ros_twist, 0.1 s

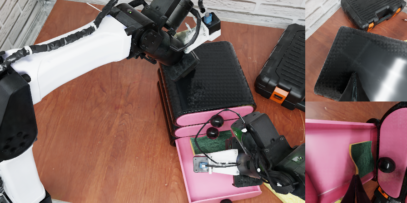R 208 -106 80, 40 30 -87, 86 21 47, 0. L 367 15 201, 36 -50 -79, -81 -59 0, 0. Camera -101 24 766, 53 9 -84, 18 -98 1

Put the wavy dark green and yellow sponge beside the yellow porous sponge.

right_twist: {linear: {x: 0.062, y: 0.031, z: -0.043}, angular: {x: 0.02, y: -0.06, z: 0.06}}
right_gripper: {position: 0.000}
left_twist: {linear: {x: 0.000, y: 0.000, z: 0.000}, angular: {x: 0.00, y: 0.00, z: 0.00}}
left_gripper: {position: 0.000}
